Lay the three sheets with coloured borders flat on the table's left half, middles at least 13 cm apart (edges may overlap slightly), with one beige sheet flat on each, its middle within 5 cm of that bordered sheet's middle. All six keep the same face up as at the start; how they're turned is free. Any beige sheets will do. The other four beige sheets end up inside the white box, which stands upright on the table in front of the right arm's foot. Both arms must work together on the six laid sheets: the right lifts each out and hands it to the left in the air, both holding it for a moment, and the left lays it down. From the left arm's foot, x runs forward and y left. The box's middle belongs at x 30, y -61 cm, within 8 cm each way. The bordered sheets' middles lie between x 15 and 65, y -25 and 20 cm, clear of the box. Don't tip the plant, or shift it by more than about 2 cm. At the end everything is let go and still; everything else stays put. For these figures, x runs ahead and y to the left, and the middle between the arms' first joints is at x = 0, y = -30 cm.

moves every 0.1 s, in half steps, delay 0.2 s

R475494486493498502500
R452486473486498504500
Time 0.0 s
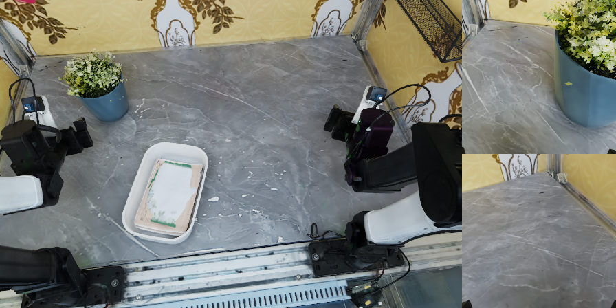C559 R579649374520534592597508475094 L397646360476535590597500526094

R413470448477496506500
R396470430466500508500
R389484413453504509500
R397504401442510505500
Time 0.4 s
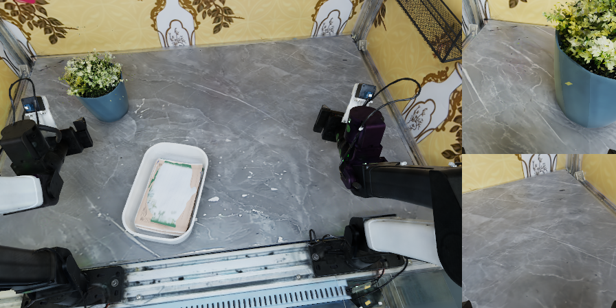C559 R566643371512536592598510484094 L397646360476535590597500526094

R406524389435516501466
R416526386436518497466
R419526389443520495483
R420522394449520497500
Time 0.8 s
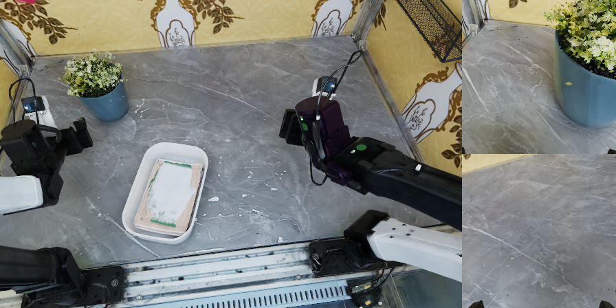C559 R538637358499556583599515492069 L397646360476535590597500526094

R416516399454518498500
R409510403458516502500
R402506405459514504500
R393506404456510505500
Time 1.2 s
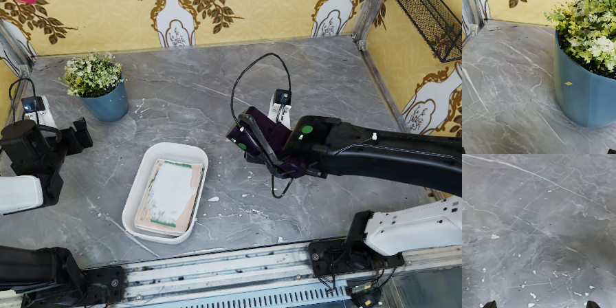C559 R517640342498576565599511490061 L397646360476535590597500526094

R391506406456508505500
R393506406457506503500
R418506420462506501500
R440506436469504499500
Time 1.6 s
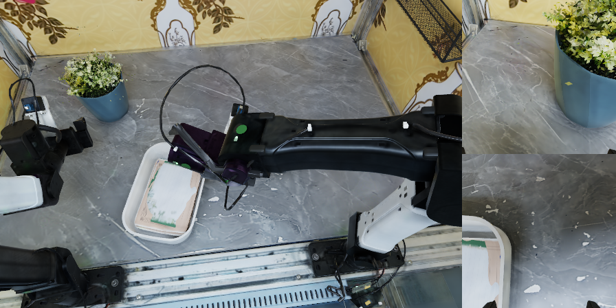C559 R494640328493588548598514487061 L397646360476535590597500526094

R481506461478506495500
R505504478488504492500
R516502488494504492500
R514500494499502491500
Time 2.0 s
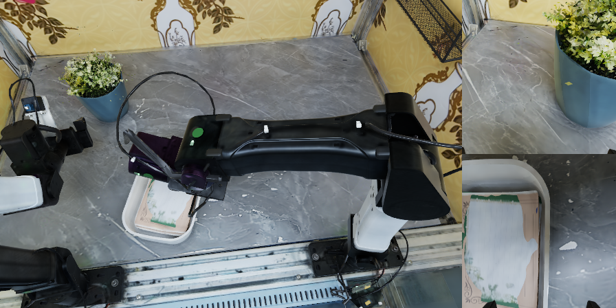C559 R482641319490593535598516485061 L397646360476535590597500526094

R511500497500502494500
R511498497500502494500
R509500499
R504500499
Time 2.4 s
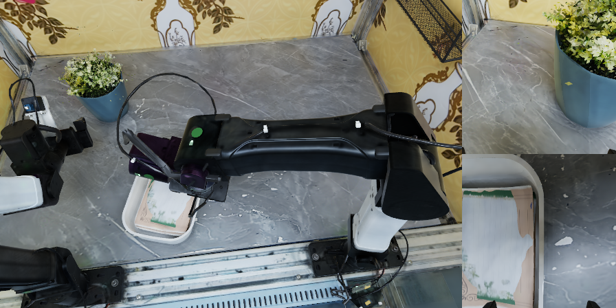C559 R483642318492594533598514484061 L397646360476535590597500526094

hold
hold
hold
hold
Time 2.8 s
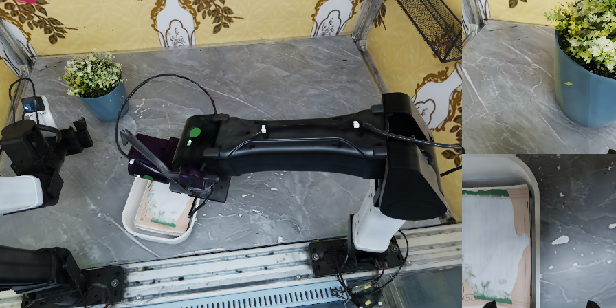C559 R484642317494594533598512483061 L397646360476535590597500526094

hold
R494522506
R491546510
R486588510503498499485
R484622512501496498485
R482614511502498501492
R477590512503498505500
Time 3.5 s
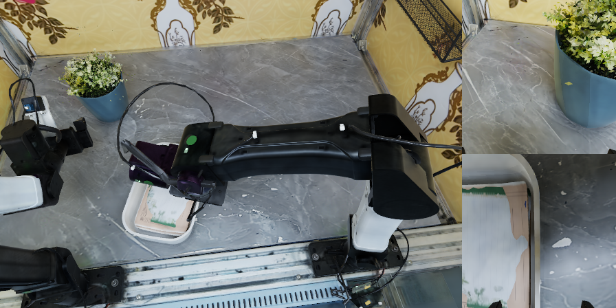C559 R483649317496594532598510483050 L397646360476535590597500526094

R476546509503498509490
R482520509503498509490
R491510508502498507479
R500510506501498503483
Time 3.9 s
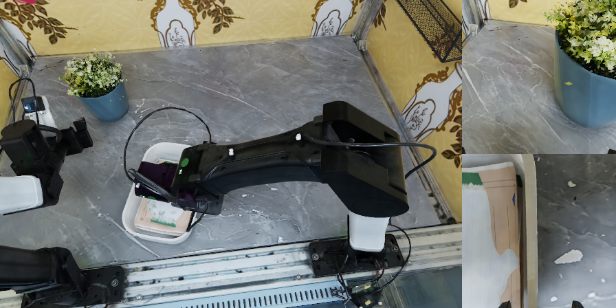C559 R481662318496595532598510483039 L397646360476535590597500526094

R507510504500498500472
R508510502501498498479
R508508502501498498494
R510508503
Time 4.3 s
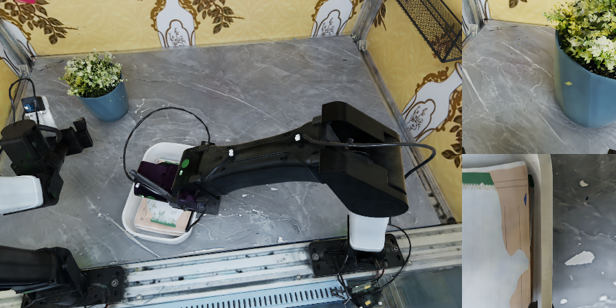C559 R480663318493594533598513483004 L397646360476535590597500526094

R510508501
R510508501
R510508501
R510508501
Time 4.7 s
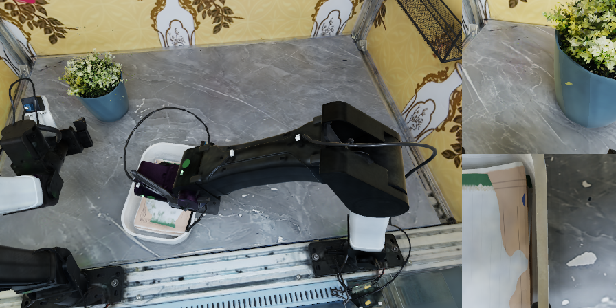C559 R479663318493594533598513484002 L397646360476536590597500526094

R510508501
R510506501
R511478504
R515448505501496496498
R561438527501494498498
R604430549500494500498
R642440569501494504498
R647454573502492507498
R639472570502486507498
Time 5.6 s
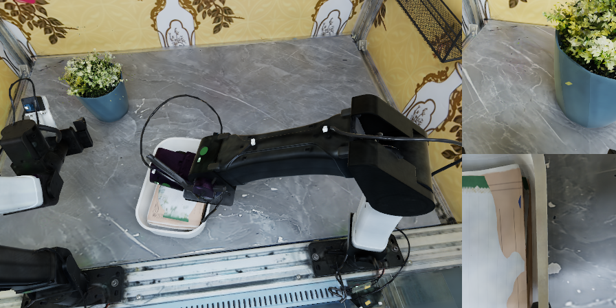C559 R491658323496595532598509485002 L397646360476536590597500526094

R627478569501482509498
R620478573503480511498
R619476576504478514498
R616476578507474513498
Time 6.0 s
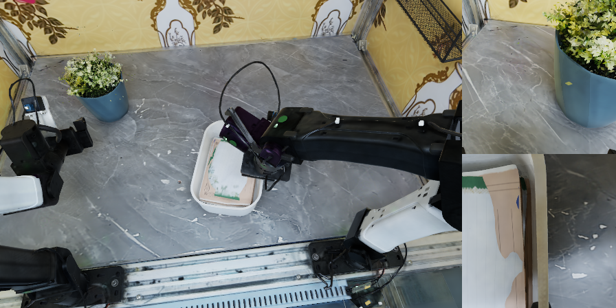C559 R521656335499595530598506482002 L397646360476536590597500526094

R616478578509470513498
R614478579509468511498
R613478581511466512498
R611478587513464512498
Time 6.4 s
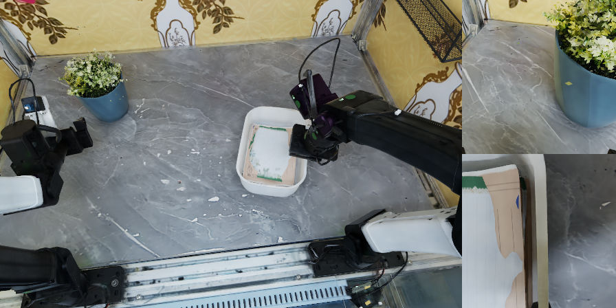C559 R547656346498596527598507481002 L397646360476536590597500526094

R609476594515464513498
R566494585519466512498
R523516568522468509498
R486524546520472508498
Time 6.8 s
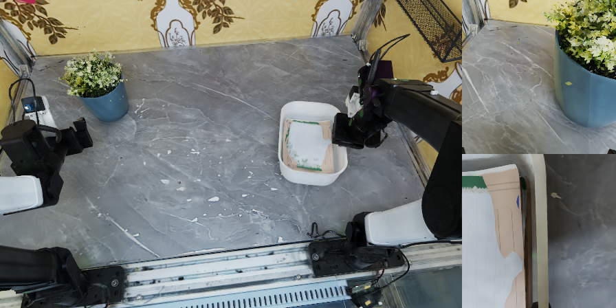C559 R572658354495597523598509484002 L397646360476536590597500526094

R478526531517482512498
R484516518510490509498
R486508510506494508498
R490504505503494505534
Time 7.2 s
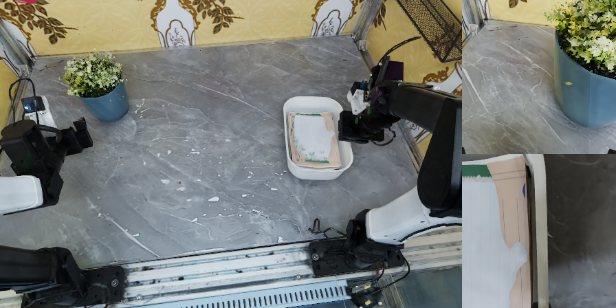C559 R573662360491595529599511494002 L397646360476536590597500526094

R491502501501496504534
R491500501501496504522
R492498504503498505500
R497468503495498503500
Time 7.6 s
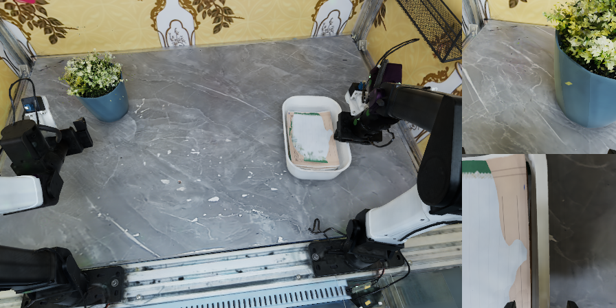C559 R573663361490595530599512496035 L397646360476536590597500526094

R501440503490498499500
R491396516475496494529
R480370523464496487529
R434408532452496485514
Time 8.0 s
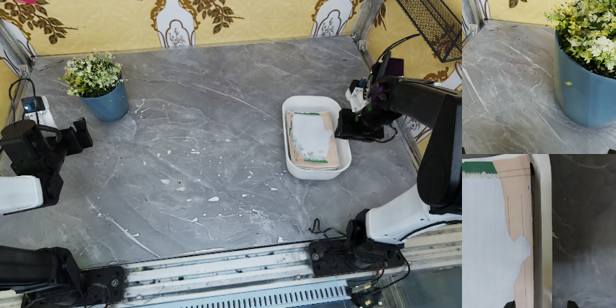C559 R573658362489596527599512497042 L397646360476536590597500526094

R397460527445500483500
R401504507444506485500
R427512498452512485500
R475498486471516487500
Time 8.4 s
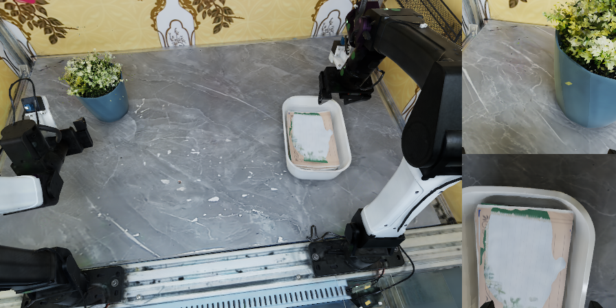C559 R560644375494599512600506504064 L397646360476536590597500526094

R502486486486516491500
R510486482492512493500
R509486486495508494500
R506486494497506495500
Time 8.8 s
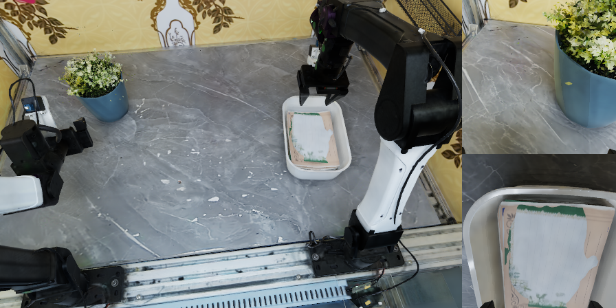C559 R552646375498600498600502501064 L397646360476536590597500526094

R508486496499506496500
R504488499
R503492499
R501496498
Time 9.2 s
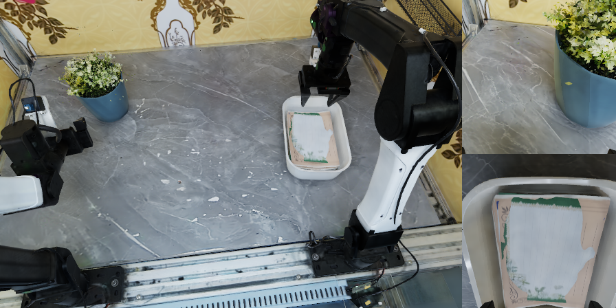C559 R553645374499600496600501499064 L397646360476536590597500526094

R502496501
R499496502
R499496502
R499496502
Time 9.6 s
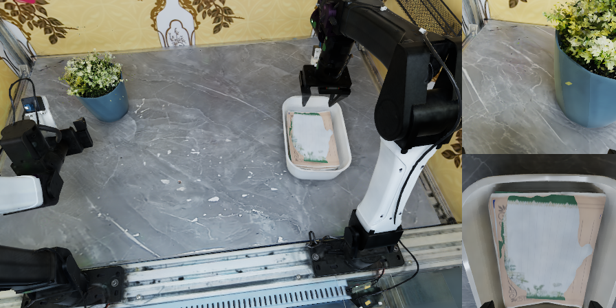C559 R554645374500600496600500497064 L397646360476536590597500526094

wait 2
R499522502 L517494478498502499460
R501548503 L534486456494506500460
R504590499 L565474418487510500462
R506622500 L586470392483514501482
R506616508 L606486382473514500491
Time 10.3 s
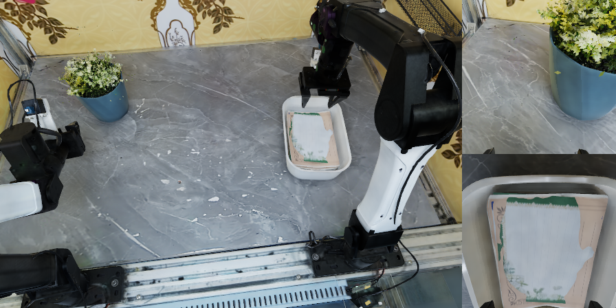C559 R554648373500600495600500497064 L400643356478535591597500524050

R505602518 L611516377459512498500
R505586516506498502500 L624550404448508499500
R505580504 L624552431449502503500
R505560497 L621538462458496508500
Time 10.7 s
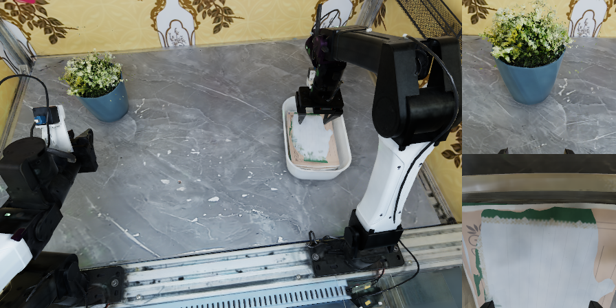C559 R554662372500600495600499497064 L422632341494534594600500506037

R503542499 L615520481468490509500
R501530503499498502492 L618500497480488504500
R503526499497498501492 L624488505487488500500
R504526493496498501486 L632484505489492496500
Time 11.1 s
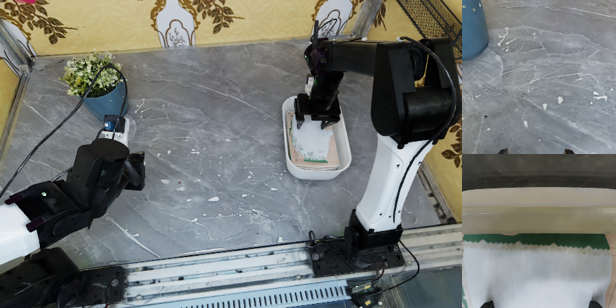C559 R554668373500600498600500497062 L449639334504558582600505492037

R503528490494498500490 L639482505489496496500
R504524489494498500484 L639486505486500498500
R500518492496498501488 L637492503485502500500
R500518492496498501480 L609496500487502502500
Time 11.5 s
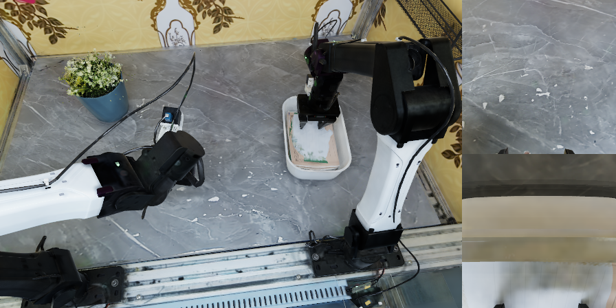C559 R555669373500600498600500497045 L475639335507565576599504487037

R501518490494500500486 L583500496489502503500
R501518490494500500471 L538504493491500503500
R501518490494500500477 L511504493492498504500
R502518488494500500493 L496504492494498505500
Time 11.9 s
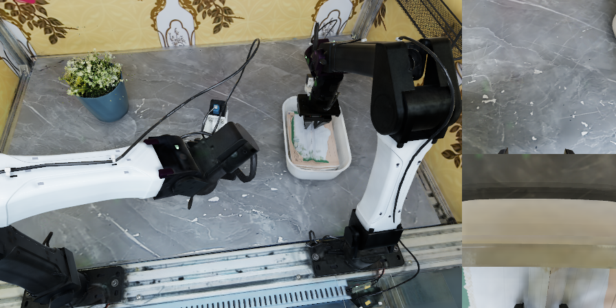C559 R555669374500600499600500498015 L495638336510569572599503484037

R500518487494500500500 L497502495
R500518487494500500500
R500518487494500500500
R500518487494500500499
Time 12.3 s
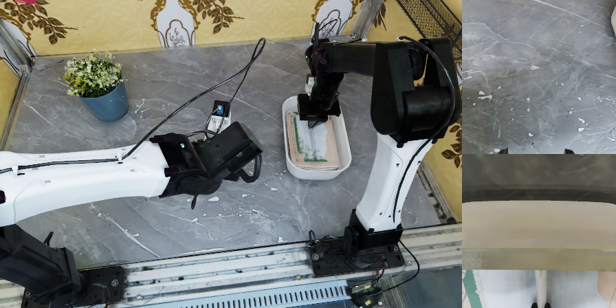C559 R555669374500600499600500498002 L495638335509570570599503484037

R500518487494500500499
R500518487494500500499
R500518487494500500499
R500518487494500500499
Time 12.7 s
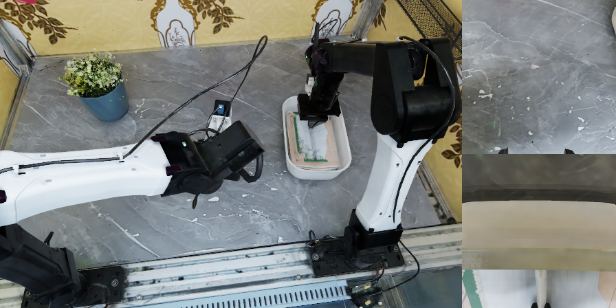C559 R555669374500600499600500498002 L496638335509571570599504484037

R500518487494500500499
R500518487494500500499
R500490487494502498499
R500464487494502500499
R500414487494506500499
R496364492496508499499
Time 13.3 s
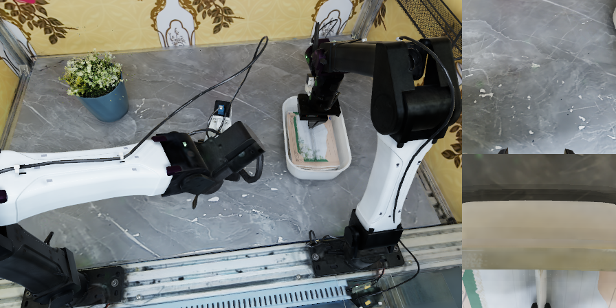C559 R555669374500600499600500498002 L496638335508571570599504484037

R454352494500510500499
R412360481504512501499
R368404459500514500499
R346440450498516499499
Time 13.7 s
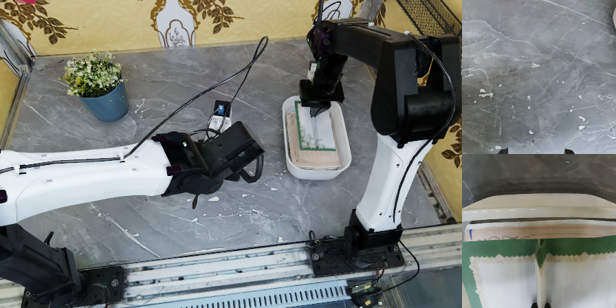C559 R552656375500600497600500496002 L496638335508571570599504484037

R344462456500520500499
R347474465500524500499
R351484473500524500499
R353486474499526502499
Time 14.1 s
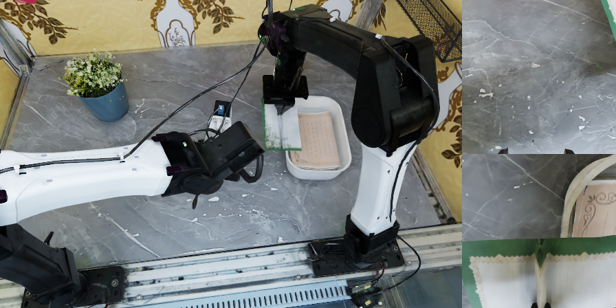C559 R527649369501600497600499496002 L496638335508571570599504484037

R383482479499524502499
R410478481501522503499
R454478486500518500499
R484478491500514500499
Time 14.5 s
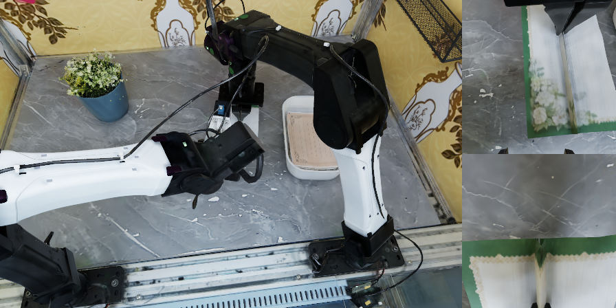C559 R503651366500600497600499491002 L495638335508571570599504484037

R498478493500510500499
R499476496500506500499
R499476497
R497478497
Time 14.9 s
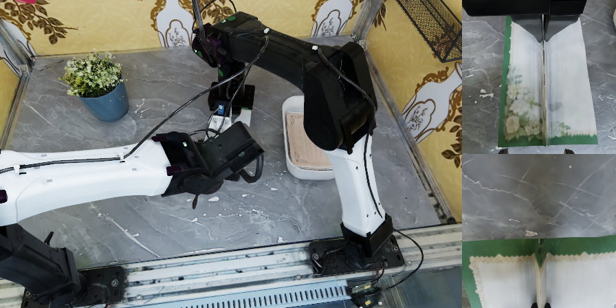C559 R500651364501600496599499486002 L495638335508571570599504484037

R496482499
R499488497
R501490498
R500494500
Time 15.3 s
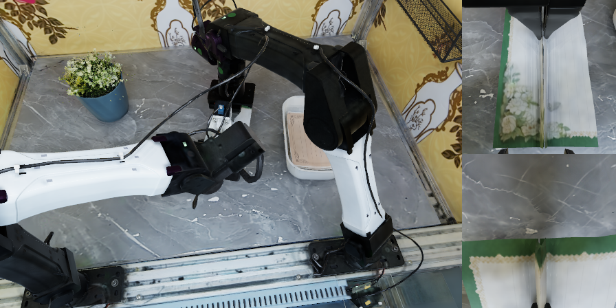C559 R500649364501600496599499485002 L496638335508571570599504484037

R498496499
R497496501
R499496502
R499496502
R497496501
R497496501
R499496502
R499496502
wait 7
L500514506
L500526513496500501500
L501540517494500500500
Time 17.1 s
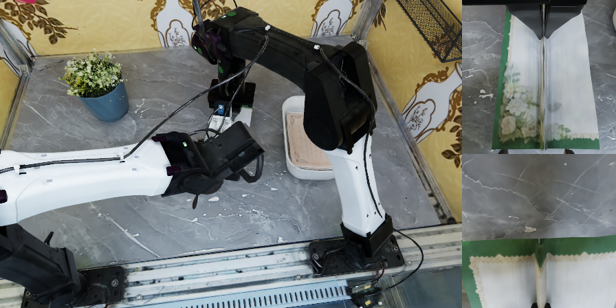C559 R500648364501600496599498484002 L496638335508571570599504484037

L500548515491500501500
L496538511491500501500
L494528505493502502500
L494520500493502502486
